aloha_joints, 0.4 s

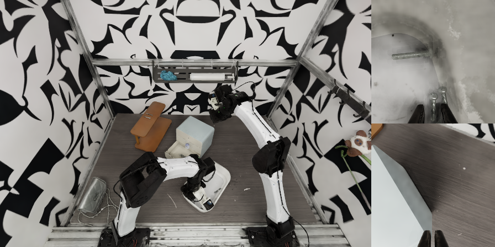R joints 23 130 141 -71 0 0, 499 -101 212, 44 17 -88, 37 -93 1, 3. L joints -56 113 74 -57 10 88, 159 21 18, -20 0 -98, -60 79 12, 15. Camera -120 75 820, 69 -2 -72, -1 -100 2
[-0.981, 1.965, 1.289, -0.988, 0.167, 1.530, 0.17, 0.404, 2.272, 2.454, -1.246, 0.003, 0.004, 0.04]

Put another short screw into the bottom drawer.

[-0.977, 1.966, 1.289, -0.979, 0.176, 1.535, 0.00, 0.404, 2.272, 2.454, -1.246, 0.003, 0.004, 0.03]
